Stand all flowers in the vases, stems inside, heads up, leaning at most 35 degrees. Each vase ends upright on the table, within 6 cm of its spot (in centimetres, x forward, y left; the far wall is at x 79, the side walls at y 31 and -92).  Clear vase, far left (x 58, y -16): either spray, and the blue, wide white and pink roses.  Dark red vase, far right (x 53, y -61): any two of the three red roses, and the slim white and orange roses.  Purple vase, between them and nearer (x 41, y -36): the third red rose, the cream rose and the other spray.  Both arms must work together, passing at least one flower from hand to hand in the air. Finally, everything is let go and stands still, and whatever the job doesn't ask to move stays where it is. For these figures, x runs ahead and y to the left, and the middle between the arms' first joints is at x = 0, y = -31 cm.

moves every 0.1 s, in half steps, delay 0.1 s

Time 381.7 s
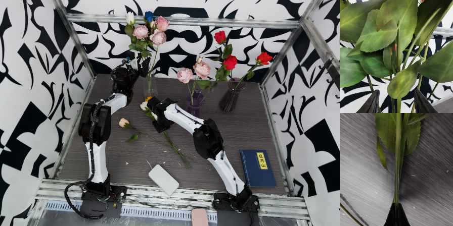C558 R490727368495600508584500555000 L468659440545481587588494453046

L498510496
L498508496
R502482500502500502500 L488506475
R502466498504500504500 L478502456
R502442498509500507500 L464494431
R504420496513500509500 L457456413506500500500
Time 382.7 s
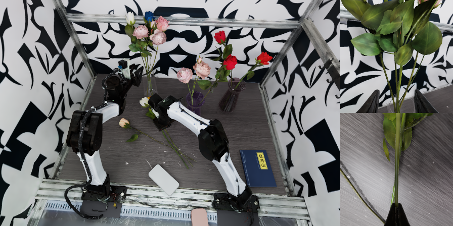C558 R491714368490598514584501555000 L458661423545487588588492454046

R504422496513500509500 L471480434498504506500
R511428483513500507500 L471494436491504511500
R516426473515498509500 L469508432483504515500
R519414464519498513500 L457522419476504520500
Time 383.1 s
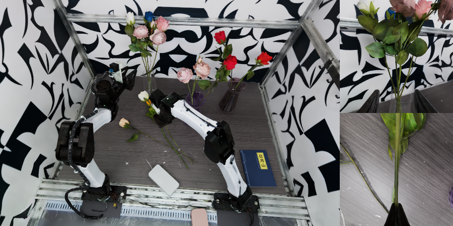C558 R493706366487598517584502555000 L452658414546491588588493454046

R506416477521498514500 L469514436481504516500
R506416473526498518500 L473518436481506518500
R511426465528498520500 L473534432475506518500
R524432448528496520500 L462546421470506520500
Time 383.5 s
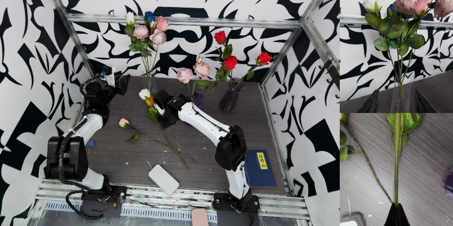C558 R496697359482596523583502556000 L445658404546501589588495454046

R511432467528498520500 L471532434477504518500
R508424471530498524500 L475532434477506518500
R510430469532498524500 L474542430471508518500
R520436450530496524500 L463548419467508519500
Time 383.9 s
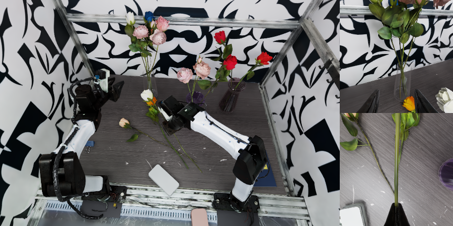C558 R501690350475592531581503559000 L439659396546512588589497454046

R513438461528498522500 L472540428473506516500
R511428465530498524500 L478538428475508516500
R513430465532500526500 L478540428473510516500
R520434452530500524500 L470538422471508516500
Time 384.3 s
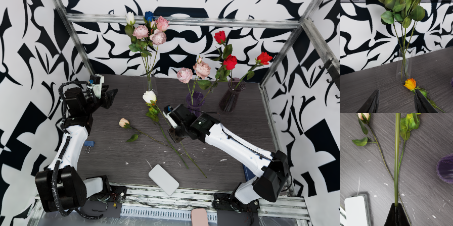C558 R506683341467586539578503562000 L432663386544526586589498455046

R515440463526500522500 L479524433477510514500
R513434467528502524500 L489512443483512513500
R517438463528502524500 L494508448487512511500
R524438450528502526500 L492508446487510511500
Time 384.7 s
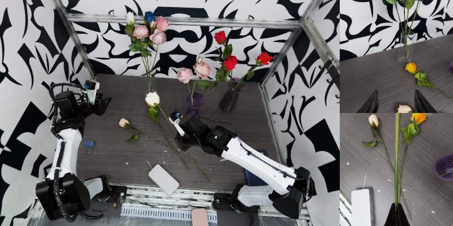C558 R510676332459579546576502565000 L426666379543537582589498454046

R519440462526502524500 L496504454491508509500
R519436466526504526500 L505496465494510506500
R521438464526504524500 L510494477498510504500
R526438452526502526500 L511492483500508502500
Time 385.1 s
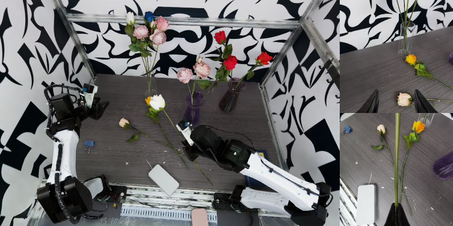C558 R515669322452570552574501567000 L424668375543543580588499453046

R523442464524504524500 L511492487502506502500
R527444464522506522500 L509490487502506500500
R529450462522508520500 L509490489502506500500
R534450451522506520500 L509490489502506500500
